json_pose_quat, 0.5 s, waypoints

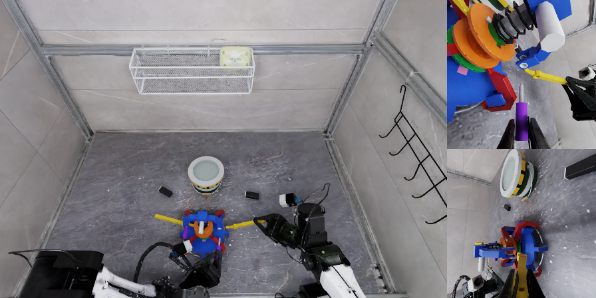R 218 -168 142, 54 69 -47, -3 -55 -84, 11. L 135 -37 95, 82 -50 -30, -2 -54 84, 12. Camera -120 -51 885, 65 -1 -76, -2 -100 0
{"right": {"position": [0.218, -0.168, 0.142], "rotation": [0.453, -0.845, 0.148, -0.243], "gripper": 0.011}, "left": {"position": [0.135, -0.037, 0.095], "rotation": [0.429, 0.778, 0.210, 0.409], "gripper": 0.012}}

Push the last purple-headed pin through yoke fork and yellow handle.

{"right": {"position": [0.218, -0.168, 0.143], "rotation": [0.455, -0.844, 0.147, -0.245], "gripper": 0.000}, "left": {"position": [0.137, -0.038, 0.097], "rotation": [0.445, 0.757, 0.227, 0.420], "gripper": 0.000}}
